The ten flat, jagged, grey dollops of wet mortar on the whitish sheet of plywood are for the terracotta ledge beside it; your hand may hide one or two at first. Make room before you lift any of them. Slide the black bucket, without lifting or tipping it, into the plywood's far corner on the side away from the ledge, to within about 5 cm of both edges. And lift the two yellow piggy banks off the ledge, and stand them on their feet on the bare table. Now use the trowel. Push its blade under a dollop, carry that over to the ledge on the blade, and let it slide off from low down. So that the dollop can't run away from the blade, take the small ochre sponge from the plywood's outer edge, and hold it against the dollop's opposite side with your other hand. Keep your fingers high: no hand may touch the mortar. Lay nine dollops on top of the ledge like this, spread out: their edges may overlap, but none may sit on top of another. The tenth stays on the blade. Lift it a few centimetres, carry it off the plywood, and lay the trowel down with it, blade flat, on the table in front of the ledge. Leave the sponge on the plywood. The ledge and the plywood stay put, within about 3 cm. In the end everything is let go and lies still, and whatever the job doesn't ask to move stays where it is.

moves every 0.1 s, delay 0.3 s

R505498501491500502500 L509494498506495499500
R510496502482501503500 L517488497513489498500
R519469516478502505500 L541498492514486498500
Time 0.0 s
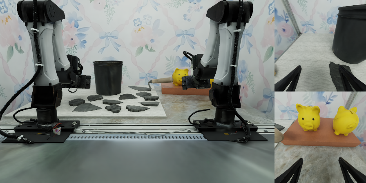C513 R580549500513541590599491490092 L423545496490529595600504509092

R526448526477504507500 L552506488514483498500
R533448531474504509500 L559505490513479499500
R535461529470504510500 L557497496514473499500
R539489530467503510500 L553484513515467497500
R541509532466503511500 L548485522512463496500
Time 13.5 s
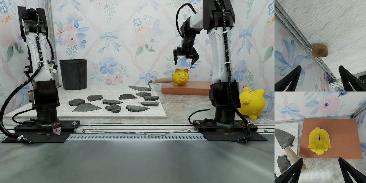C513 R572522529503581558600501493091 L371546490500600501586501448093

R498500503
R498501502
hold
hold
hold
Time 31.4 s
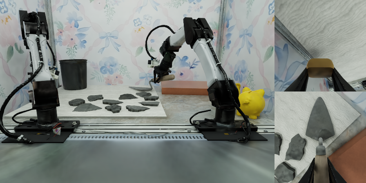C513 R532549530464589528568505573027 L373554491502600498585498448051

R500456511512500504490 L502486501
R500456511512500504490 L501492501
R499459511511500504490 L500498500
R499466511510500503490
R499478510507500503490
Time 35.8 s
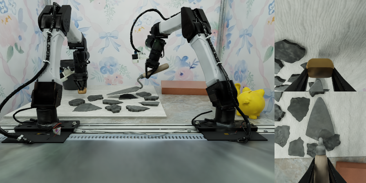C513 R515537500468595502500497600027 L427555496501600502482498598051

R508493484497500497490 L500504493
R506496487497500497490 L500504493
R503500493497500498490 L500503493
R502504497 L500501495
R501504499 L499500497
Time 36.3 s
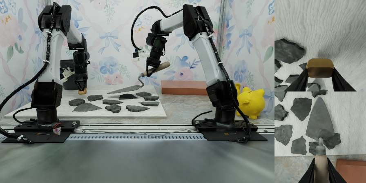C513 R516534497469595502499498600027 L427556495501600502480498598051

R500503501 L499499499
R500503502 L499498500
R500503502 L499498500
R500503502 L499498500
R500503502 L499498500
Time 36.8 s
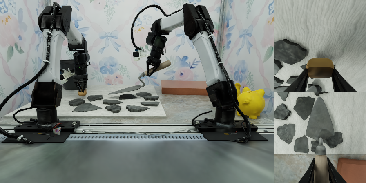C513 R517534495470595500499499600027 L427557494500600501479499598051

R500503502 L500498500
R500503502 L500498500
R499503501
R499503501
R499503501
R499502501
R499502501
hold
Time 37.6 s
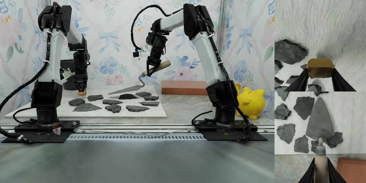C513 R517534495470595500499500600027 L427556494500600501479499598051

hold
hold
hold
R495506502501500501490 L499507500
R490512503 L499515500
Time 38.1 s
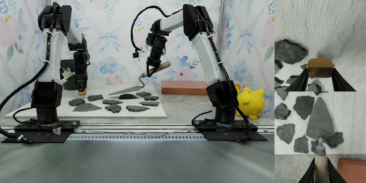C513 R517535495470595500499500600027 L427556494500600501479499598051

R489517502 L498519498
R489521498 L498520499
R493517496 L498515502
R496510497 L498510504
R498505499 L499507505
R499503498 L499507504
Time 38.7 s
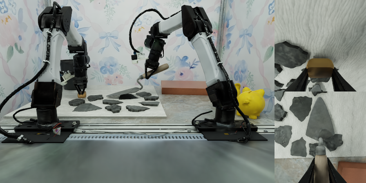C513 R514539496469595501500499600027 L427560492500600500479500598051

R499504497 L504507503
R500504496 L510507503
R499507497 L511507502
R497510498500500499490 L511507500
R493505500 L505507500
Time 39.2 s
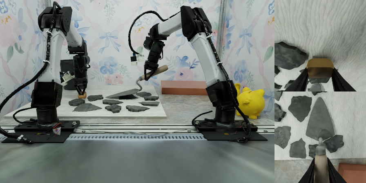C513 R514540497469595501500499600027 L427560493500600502480498598051

R488498501501501499490 L502507500
R485498498500500498490 L501506500
R483499496498500497490 L501506500
R481497495498501498490 L501506500
R477495496498501500490 L501506500
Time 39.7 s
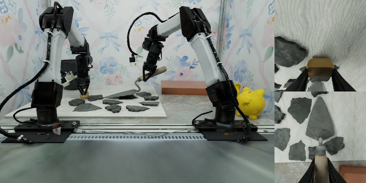C513 R510541497468595502500498600027 L430560493500600502480498598051

R472492495498500502490 L501506500
R467488496498499504490 L501506500
R464490496499499505490 L501506500
R462492496500499505490 L502506499
R459494497500499505490 L503499499
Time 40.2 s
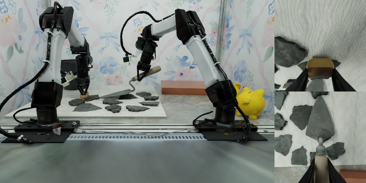C513 R502540496470595500501500600027 L429560494499600502479497598051

R452496498501498506490 L503492499
R447499500502498507490 L503487500500501498490
R447503498502497507490 L504483501501501497490
R456502496501496507490 L505484499501501497490
R466500496501496506490 L505484498500501497490
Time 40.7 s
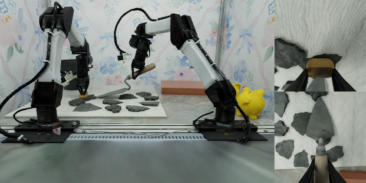C513 R494538497471596501503499600027 L428560494497600503479497598051

R476491497501496509490 L495477496500502497490
R484483500502496512490 L485470496500503498490
R492475500502496513490 L474458498501502498490
R498468500502496514490 L466448499503501499490
R503470497501497510490 L473456500503501499490
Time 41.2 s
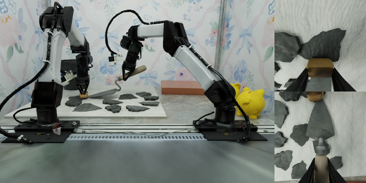C513 R484541497468595502501498600027 L429559493499600500480500598051

R504475495501498507490 L483469499502502499490
R500476497502498507490 L493480497
R498476498503498507490 L497484497
R497474500503498507490 L498485499
R497474500504498507490 L498485500
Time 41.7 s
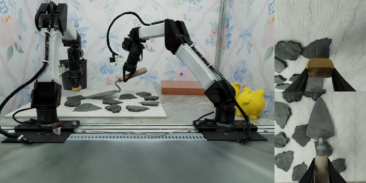C513 R485542495465594499501502600027 L419551494499600500478499598051

R497473501504498507490 L498485500
R497474501504498507490 L498486500
R497475501503498507490 L498488500
R497480501503498506490 L499491500
R497488501502499504490 L499494500
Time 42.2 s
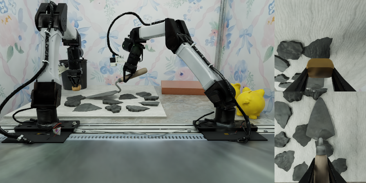C513 R486541495464593499501501600027 L419549494500600500480500598051

R498497502 L500498500
R500505503
R502508503
R502507502
R502507502
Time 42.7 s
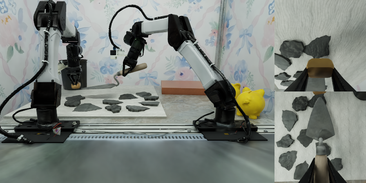C513 R484534495457590501499499600027 L419547493500600502480499598051

R502507502
R502507502
R502507502
R502507502
R502507502
R501506501
R501506500
R500505500
R500505500
R500504500
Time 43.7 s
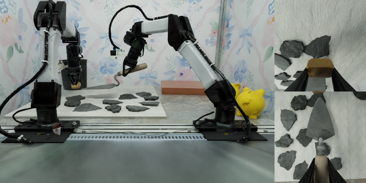C513 R484534495458591502499498600027 L419547493500600502480499598051

hold
hold
hold
hold
R507495492499498497490 L495502489500502500490
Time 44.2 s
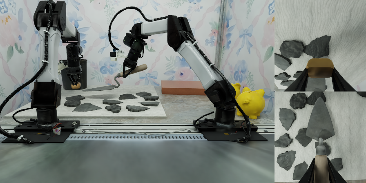C513 R485536495459591501499499600027 L419547494500600502480498598051

R514491484499495494490 L490503477500504500490
R523483472500492492490 L481503455500506501490
R529473463501490490490 L475500443502507501490
R527468457502490491490 L473502440503507501490
R522463457504490494490 L474506443504507501490
R510476462504491497490 L482514463503506501490
R503492467502493498490 L490520480502506501490
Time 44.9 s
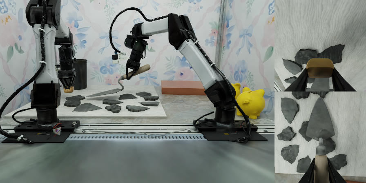C513 R492536489469595496495503600027 L412549474501600499482501598051

R500501477501495498490 L495518496501505501490
R499502486502497499490 L497515500501504501490
R499494492503498501490 L497508502501503501490
R498488495504498502490 L498506501
R498484494504498502490 L498504501
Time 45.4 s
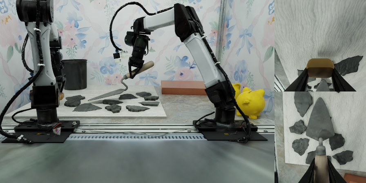C513 R495536478474596493488504599027 L408555463501600501486499599051

R499483493503498502490 L498504500
R500483492503498501490 L498503499
R500483492502498501490 L499503498
R501485492 L499503498
R502490494 L499503498
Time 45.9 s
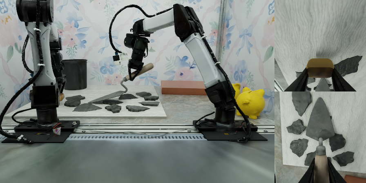C513 R494536479473596495488501599027 L407555464500600502487498599051

R502496497 L499503499
R502501499 L499502499
R501503500
R500502501
R499502501
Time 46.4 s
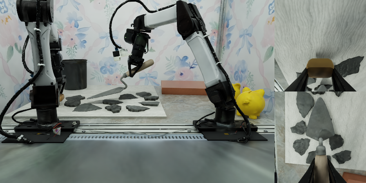C513 R494532477473596496487500599027 L407556463500600501488499599051

R499502501
R499502501
R499502501
R499502501
R499502501
R499502501
R499502501
R499502501
R499502501
R499502501
R499502501
R499502501
R494509501501500500490 L500505501
R490516500 L500510502501500500490
R489521499 L500515501
R490524497 L499517502
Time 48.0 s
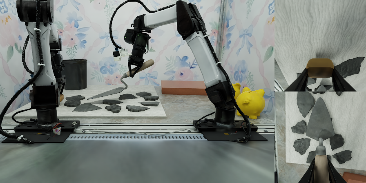C513 R494532477472596497487500599027 L407556463500600501488499599051

R495519497 L499514502
R498512499 L499512503
R500507500 L499507503
R500506500 L499504504
R501506499 L505501505
